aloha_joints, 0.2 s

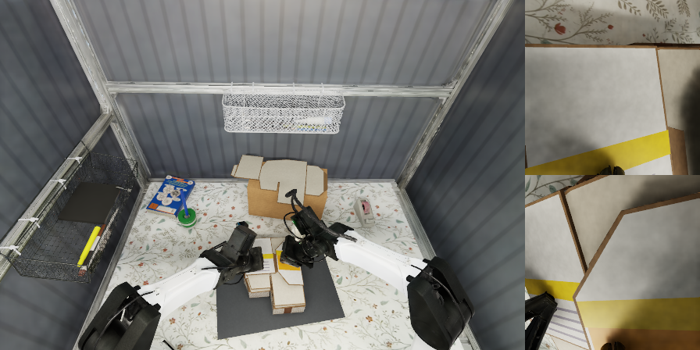R joints 39 105 77 -35 -18 53, 304 13 112, 12 51 -85, -14 -84 -53, 0. L joints -33 84 47 -15 3 -41, 307 98 96, 47 -37 -80, 0 -91 43, 0. Camera -84 62 902, 69 3 -72, 4 -100 0
[-0.568, 1.474, 0.815, -0.264, 0.057, -0.709, 0.00, 0.673, 1.836, 1.335, -0.606, -0.308, 0.932, 0.00]

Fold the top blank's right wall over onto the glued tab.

[-0.565, 1.483, 0.812, -0.301, 0.055, -0.703, 0.00, 0.675, 1.822, 1.272, -0.545, -0.259, 0.962, 0.00]
